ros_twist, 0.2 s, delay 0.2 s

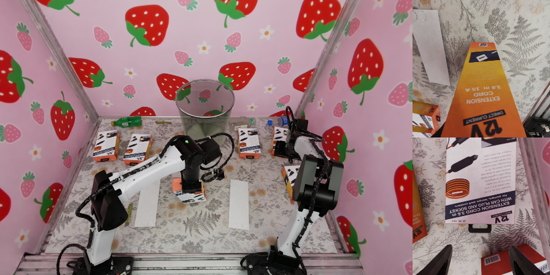R 446 -431 81, 41 -11 -91, -25 -97 0, 71. L 246 -3 164, 8 5 -100, -99 -10 -8, 50. Camera -116 -57 885, 63 0 -77, -1 -100 0

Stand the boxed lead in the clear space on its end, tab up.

right_twist: {linear: {x: 0.000, y: 0.000, z: 0.000}, angular: {x: 0.00, y: 0.00, z: 0.00}}
right_gripper: {position: 0.072}
left_twist: {linear: {x: 0.001, y: -0.003, z: 0.001}, angular: {x: -0.02, y: -0.03, z: 0.03}}
left_gripper: {position: 0.037}
